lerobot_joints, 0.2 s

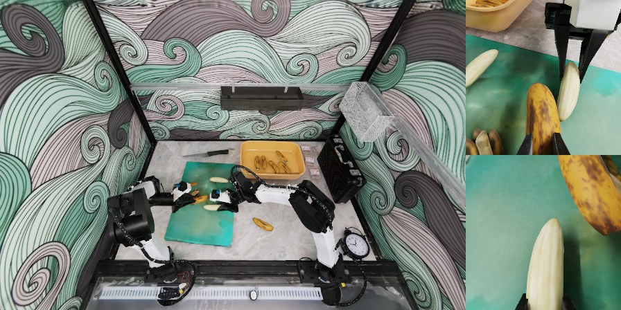R joints 48 120 75 -8 -34 -35, 262 124 49, -8 74 -67, 100 9 -1, 24. L joints 20 97 51 -52 62 99, 276 244 97, 22 -86 -46, -97 -26 2, 15. Camera -134 62 892, 65 0 -76, 0 -100 0
{"right_j1.pos": 47.7, "right_j2.pos": 120.2, "right_j3.pos": 74.6, "right_j4.pos": -8.3, "right_j5.pos": -34.3, "right_j6.pos": -35.4, "right_grip.pos": 25, "left_j1.pos": 20.1, "left_j2.pos": 97.5, "left_j3.pos": 50.7, "left_j4.pos": -52.4, "left_j5.pos": 62.0, "left_j6.pos": 98.8, "left_grip.pos": 16}

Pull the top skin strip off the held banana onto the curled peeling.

{"right_j1.pos": 43.9, "right_j2.pos": 123.1, "right_j3.pos": 81.3, "right_j4.pos": -12.7, "right_j5.pos": -34.1, "right_j6.pos": -37.6, "right_grip.pos": 22, "left_j1.pos": 21.9, "left_j2.pos": 102.7, "left_j3.pos": 57.7, "left_j4.pos": -51.9, "left_j5.pos": 59.9, "left_j6.pos": 95.9, "left_grip.pos": 13}
